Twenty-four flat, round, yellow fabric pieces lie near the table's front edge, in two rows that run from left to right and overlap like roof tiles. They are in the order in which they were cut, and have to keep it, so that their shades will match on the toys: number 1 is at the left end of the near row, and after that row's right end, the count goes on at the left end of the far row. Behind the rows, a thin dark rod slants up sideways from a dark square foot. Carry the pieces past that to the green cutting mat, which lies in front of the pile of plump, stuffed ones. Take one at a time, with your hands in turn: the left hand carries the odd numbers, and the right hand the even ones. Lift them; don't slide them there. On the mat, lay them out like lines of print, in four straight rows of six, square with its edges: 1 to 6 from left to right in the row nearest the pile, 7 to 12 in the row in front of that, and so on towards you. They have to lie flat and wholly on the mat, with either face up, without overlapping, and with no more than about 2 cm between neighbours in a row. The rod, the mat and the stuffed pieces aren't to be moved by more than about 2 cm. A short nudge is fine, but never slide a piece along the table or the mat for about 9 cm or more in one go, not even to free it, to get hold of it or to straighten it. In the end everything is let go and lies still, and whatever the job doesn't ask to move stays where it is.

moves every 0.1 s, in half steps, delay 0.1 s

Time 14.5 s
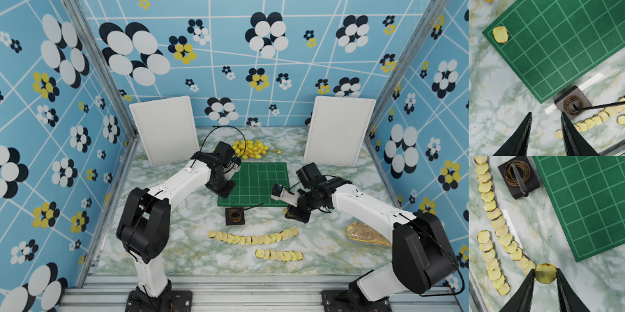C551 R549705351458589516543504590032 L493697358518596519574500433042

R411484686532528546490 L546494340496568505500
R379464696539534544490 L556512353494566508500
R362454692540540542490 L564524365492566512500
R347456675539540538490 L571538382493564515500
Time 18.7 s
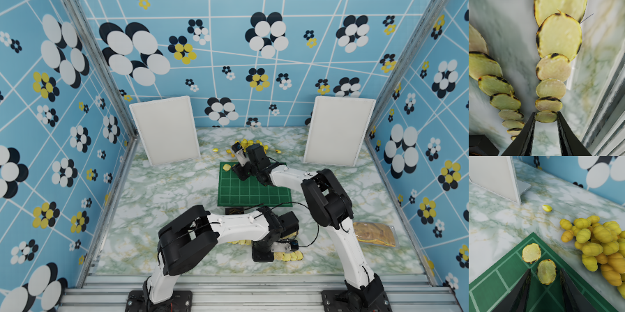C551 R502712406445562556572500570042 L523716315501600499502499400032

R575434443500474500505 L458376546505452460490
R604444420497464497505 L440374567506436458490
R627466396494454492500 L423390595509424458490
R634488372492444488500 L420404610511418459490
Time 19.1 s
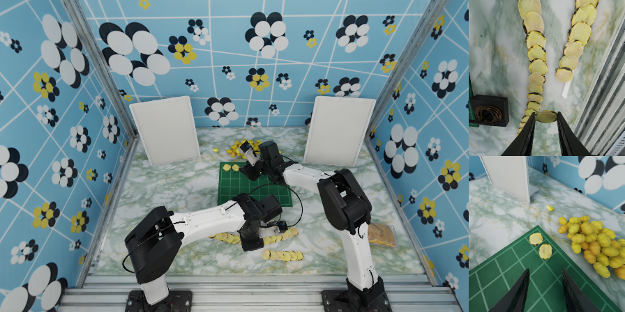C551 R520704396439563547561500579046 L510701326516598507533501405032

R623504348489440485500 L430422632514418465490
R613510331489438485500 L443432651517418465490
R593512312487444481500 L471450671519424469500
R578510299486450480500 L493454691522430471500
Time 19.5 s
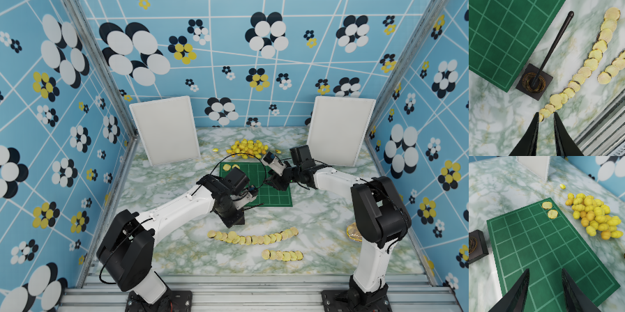C551 R537704379435569532543499590046 L497696344520596518565501424021

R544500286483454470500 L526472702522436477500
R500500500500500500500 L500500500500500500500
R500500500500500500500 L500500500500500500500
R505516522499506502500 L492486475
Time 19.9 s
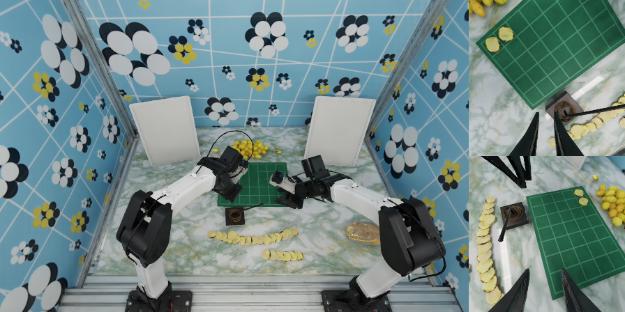C551 R540702367436572525532496595046 L496701355516597519576501435021

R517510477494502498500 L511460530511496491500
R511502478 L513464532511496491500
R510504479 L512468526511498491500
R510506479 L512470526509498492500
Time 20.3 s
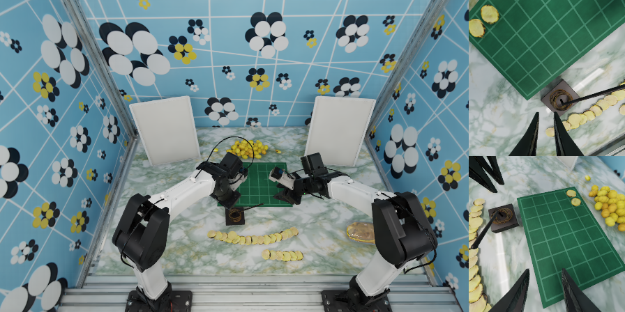C551 R540702367436572526533496594046 L496700356516597520576501435021

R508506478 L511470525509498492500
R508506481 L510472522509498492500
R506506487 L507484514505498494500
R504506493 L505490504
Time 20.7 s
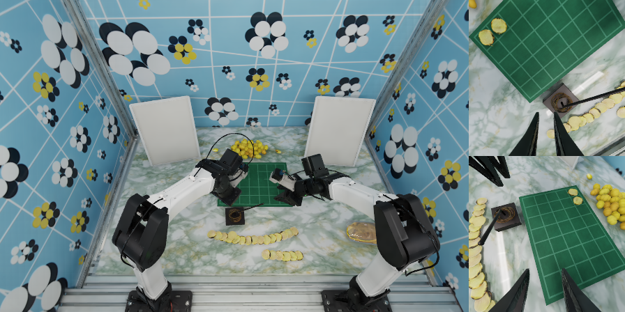C551 R541702365436573525533497594046 L497697359518596523576501435021

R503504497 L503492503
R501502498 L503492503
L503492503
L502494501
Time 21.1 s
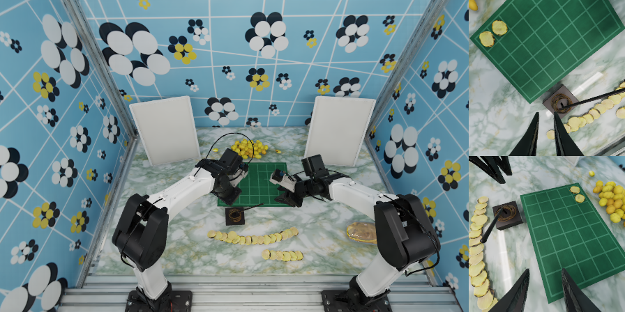C551 R541702364436573524533498594046 L498697359519595523576500435021

L502494501
L500496500
L500496500
L500496482497522500522
L501494462495544503522
L503500437492574506512
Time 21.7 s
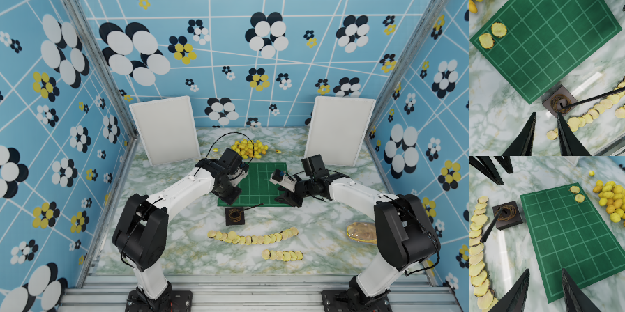C551 R541702364436573524533498594046 L498696358521595522572500431042

L503510419490594512500
L506526403487608518500
L507542393486614522500
L510556388488618524500
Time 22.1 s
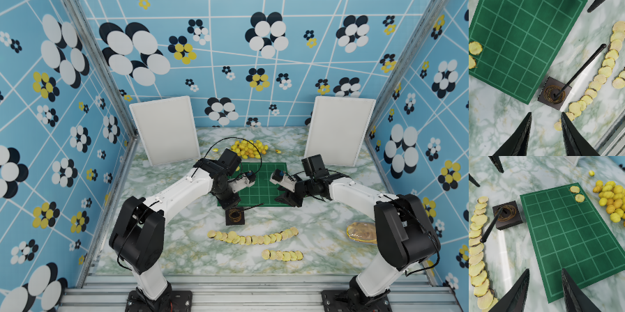C551 R541702364436573524533498594046 L500696350524596511536502407043

L508566391488618527500
L501574406491606526500
L497580419491596526500
L485580437492566525500
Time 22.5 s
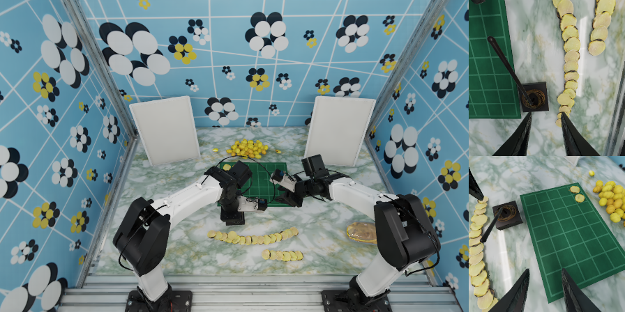C551 R541702364436573524533498594046 L504702338519598500485503401043

L478574458493540520500
L475560471496522517500
L478550479496512515500
L481540482494510513500
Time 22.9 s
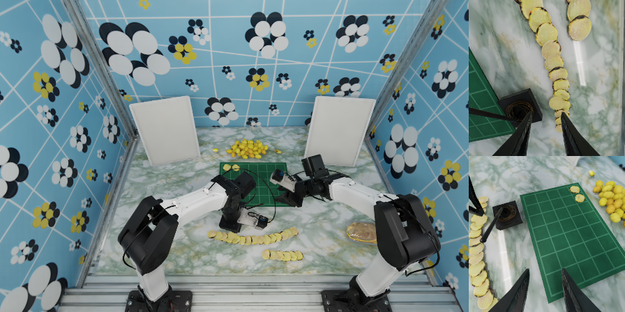C551 R541702364436573524533498594046 L503708335514599498470502405043

L484536481494508513500
L483534480492506512500
L482532477491506514500
L481532476491506514500
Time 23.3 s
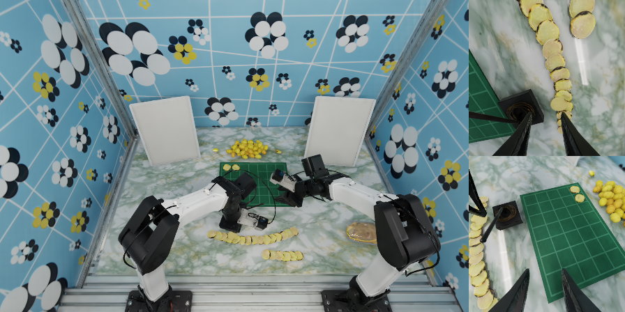C551 R541702364436573524533498594046 L503708335514599499470503405043

L481532476491506514500
L482528477491506511500
L486516486494504508500
L492506494
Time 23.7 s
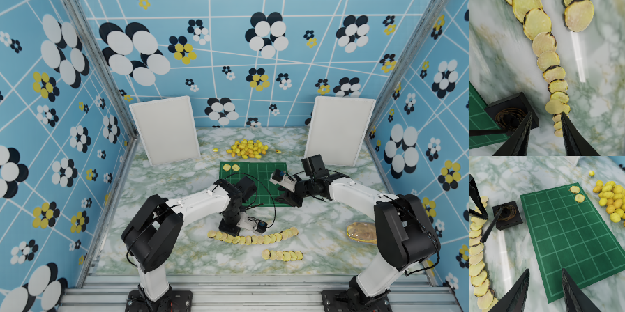C551 R541702364436573524533498594046 L502712333510599496467499406043

L495500496
L498500496
hold
hold
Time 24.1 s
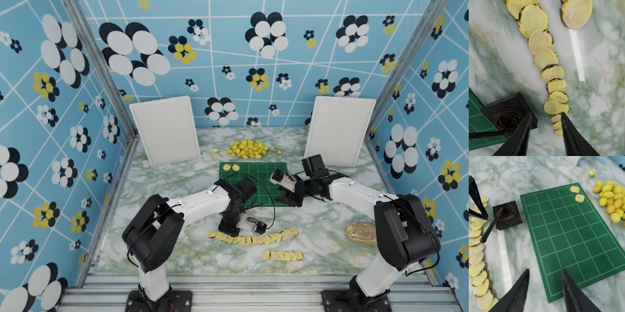C551 R541702364436573524533498594046 L501712333509599495467499406043

hold
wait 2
L500502497
L498506496
L497508495
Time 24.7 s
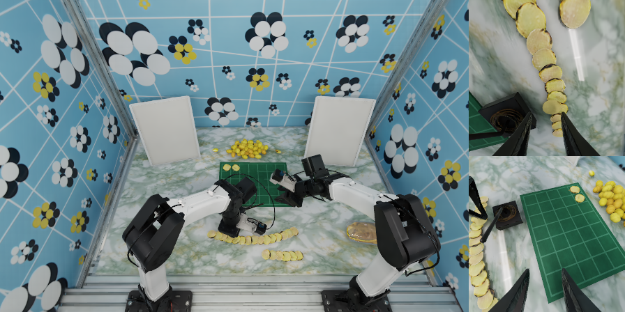C551 R541702364436573524533498594046 L501713332508599494466497406043

L496510492502498501500
L500510497
L500510500
L500512503506498500500
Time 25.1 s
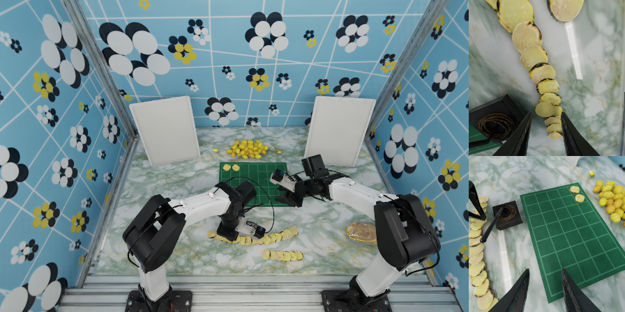C551 R541702364436573524533498594046 L500715329506600493465495406043

L502514504506496500500
L503514505506496500500
L502516504506496500500
L499518504506496500500
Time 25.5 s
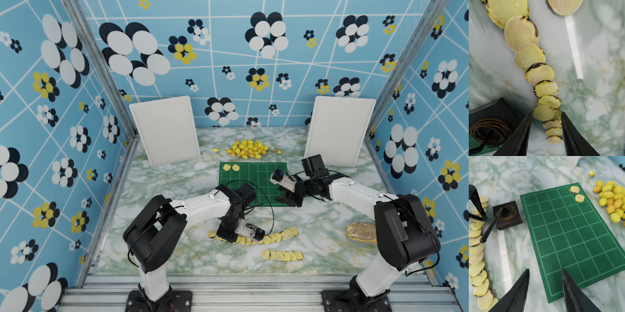C551 R541702364436573524533498594046 L499717329505600494465496406043

L500518503504496501500
L502518504504496501500
L502518504504496501500
L502516504504496501500
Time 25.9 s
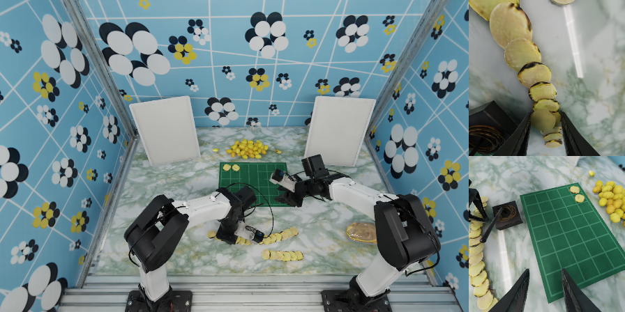C551 R541702364436573524533498594046 L498718328504600495465496406043

L500500500500500500500
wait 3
L503498503503500497500
L505494504505500497500
L505492504504500495500
L505488504504500495500
L505488504504500495500
L506488505504500495500
L506488505504500495500
L506488505504500495500
L506488505504500495500
L506488505505500494500
L506488505504500495500
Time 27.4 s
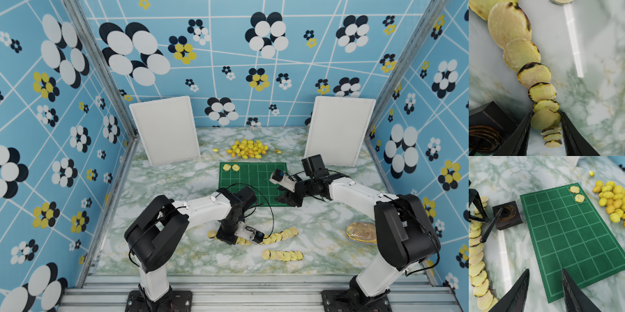C551 R541702364436573524533498594046 L499718328503600495465496406043

L505490504504500495500
L503492503
L502496501
hold
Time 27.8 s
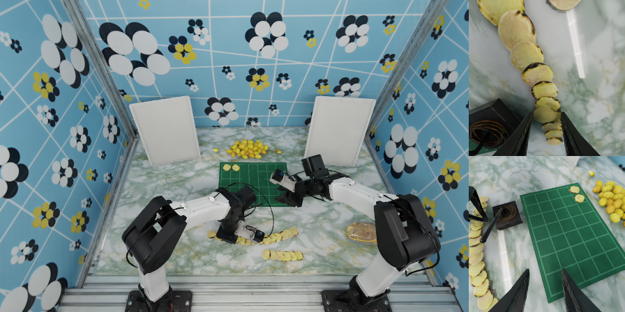C551 R541702364436573524533498594046 L499717329505600497465499406043

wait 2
L498504499
L498506499
L498504499
hold
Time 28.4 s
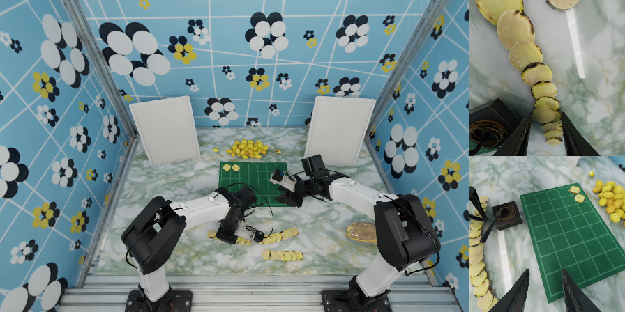C551 R541702364436573524533498594046 L499717329505600496465498406043

hold
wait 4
L500500500
L501500498500500500481
L501500498500500500481
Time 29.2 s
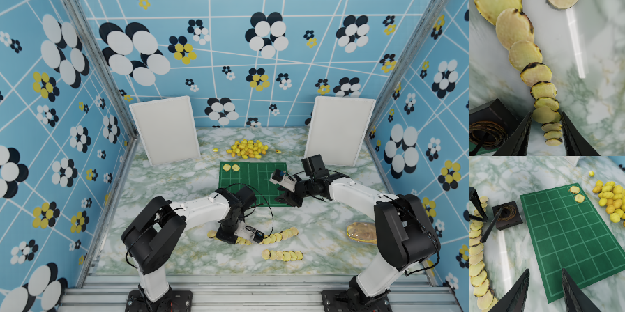C551 R541702364436573524533498594046 L499717329505600496465498407034

L500500500500500500490
L500500500500498500493
L500500500500498500493
L500500500500498500493
hold
L500498500
L503492503
L505484504500500497490
L506484505
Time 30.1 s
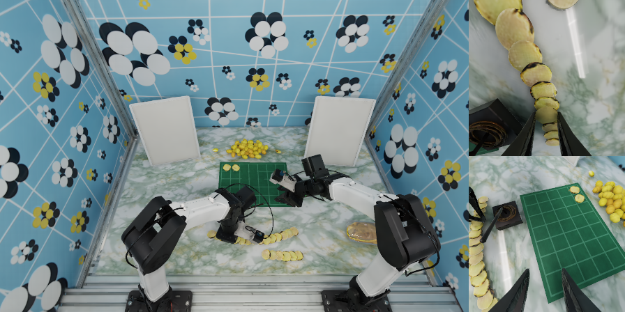C551 R541702364436573524533498594046 L499717329505600496465498407031

L506484505
L506486505
L506488505
L506488505
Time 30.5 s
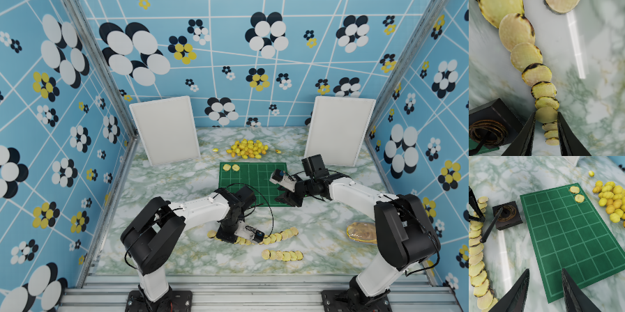C551 R541702364436573524533498594046 L499717329506600496465499407031

L506488505
L505490504
L502496501
hold
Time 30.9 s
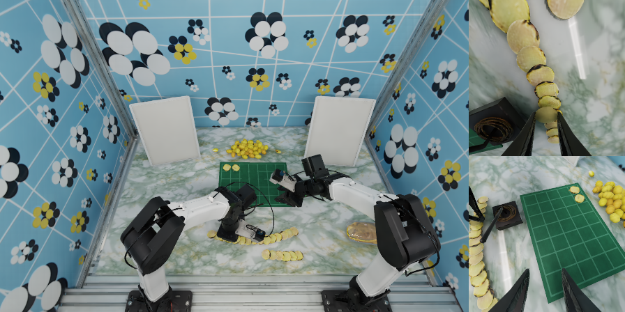C551 R541702364436573524533498594046 L500716329507600497464499407031

hold
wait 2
R504502485494498500500 L502496501
R509502474490494499500 L503494503
R514504452488490495500 L506482505500500497490
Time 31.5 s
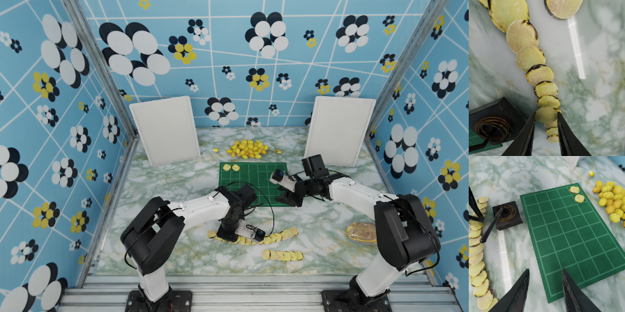C551 R542702364436573523533498595046 L500715329507600497464499407031

R516504435489488491500 L508470506498500496490
R517502418492484488500 L492450522496484489490
R517506405492482485500 L473438535494468485490
R517516396488482480500 L458434559493446481490
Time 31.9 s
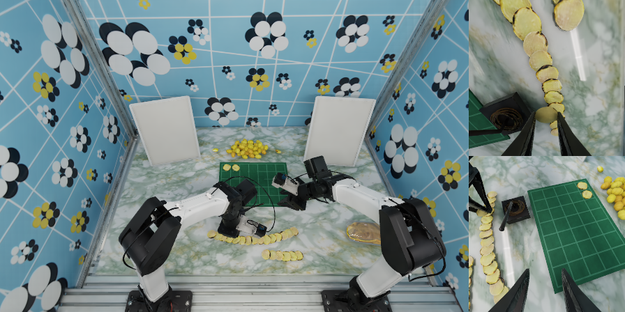C551 R544701355438576518527499596046 L499707335514599498473501404031

R512524393488482474500 L458436572491432479490
R505530395488482471500 L474450593492422478490
R501530396489484470500 L487462609494414476490
R492532401488486464500 L511482630497408476490
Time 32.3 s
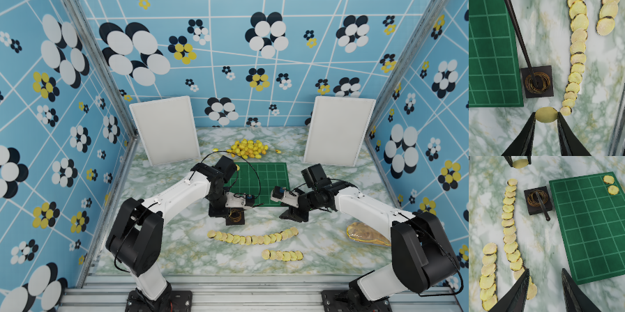C551 R542702344444582511517499598046 L493697348524597505506503400031

R486532405489490460500 L528508644497402476490
R481532411489494457500 L547530658498396477490
R482530416490498453500 L557538668504392477490
R480528428493502452500 L563542676511392481490
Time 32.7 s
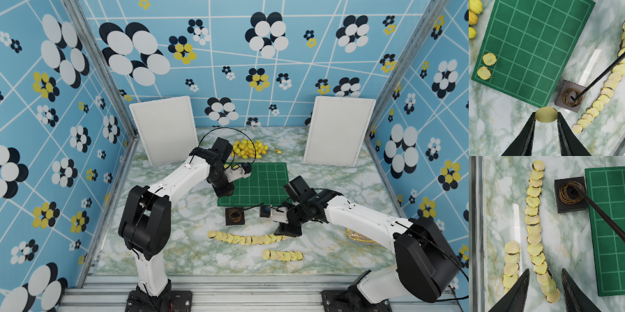C551 R535706329457590502506500600046 L499697370529594516551499414031

R478528437494504451500 L563546676514390483490
R487536442496508449500 L559554665517396486490
R494540445496508449500 L560560650519400490490
R507544454496508452500 L546564622516412493490
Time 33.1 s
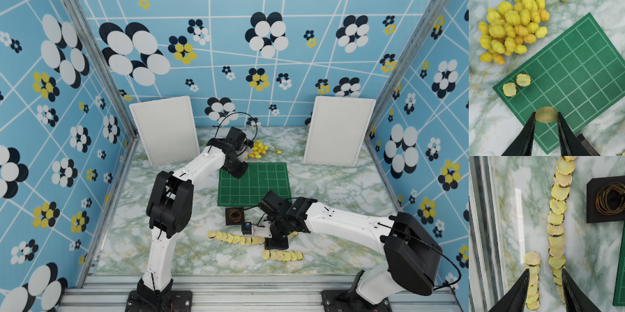C551 R526709319475597500502501600046 L509703394523591534584499446031

R513546463499508455500 L533566604517422496490
R525536477500508466500 L510564566510444501490
R527522486501508474500 L496562539506462502490
R528508495501506483500 L489556519502478504490
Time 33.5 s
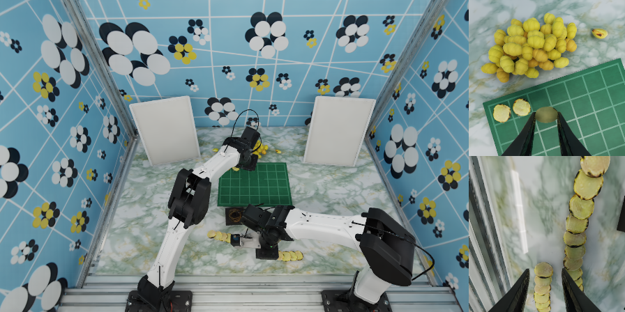C551 R524714315488599500504500600046 L514710404514589543596499471031

R525506498500504487500 L491548516502486504490
R528522492500502482500 L493546515502488504490
R533536489498502477500 L494544516502490504490
R532542487498502477500 L496542515503492505490
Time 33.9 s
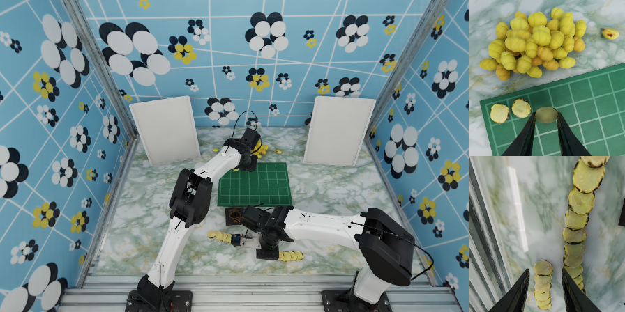C551 R526716315493600501505500600046 L513711404513590542597498474031

R530540486498502477500 L496538515503492505490
R526528488499500483500 L496536515505492504490
R525520489500500487500 L494536516505492504490
R521512491501500490500 L495532512503494505490
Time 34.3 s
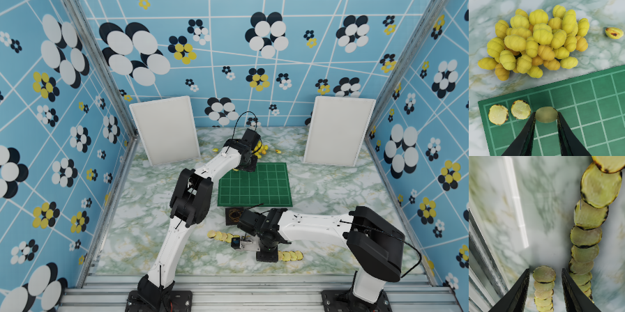C551 R527719315497600500506500600046 L513713405512589543597499475031

R521512491499500492500 L495524506502496504490
R522512490498500490500 L497512503
R520512488498500490500
R518510491498500493500
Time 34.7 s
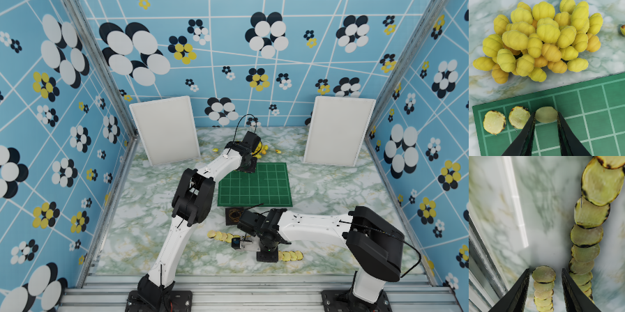C551 R528719315498600501506499600046 L513715407510589545597501477031

R515508492498498493500
R514506493 L501502496
R514506493 L501502496
R514506493 L501502496
R514506493 L501500496
R512506492
R512506492
R512506492
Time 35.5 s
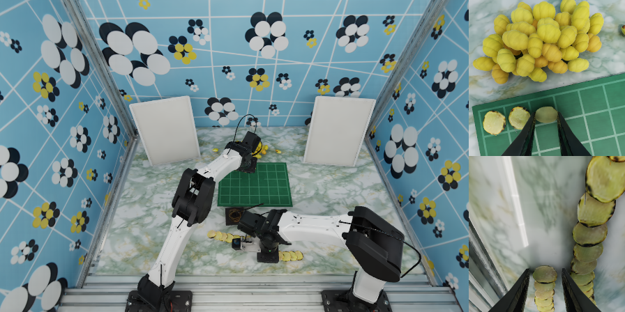C551 R528719315499600501506499600046 L513716406509589545597501477031

R512506492
R512506492
R512506492 L505498497
R512506492 L511498493
R512506492 L509498492
R512506492 L507498495
R508504494498500496477 L501498498500498500514
R504502495498500496477 L497498500500498500511
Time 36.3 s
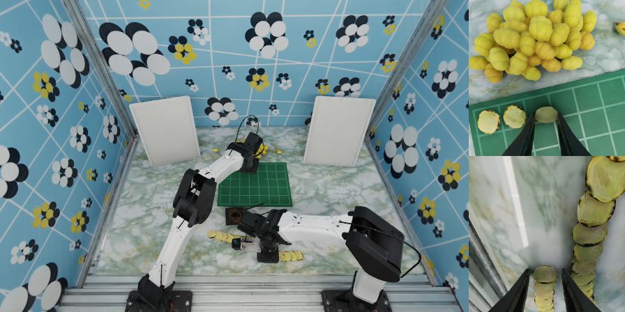C551 R528719314499600501506499600036 L514716405510589544597501476033

R501498498498500499487 L496492502500498500508
R500494500497500500492 L497486503
R493472505499500507492 L498470506504498498500
R488452508500500516492 L501452508508498496500
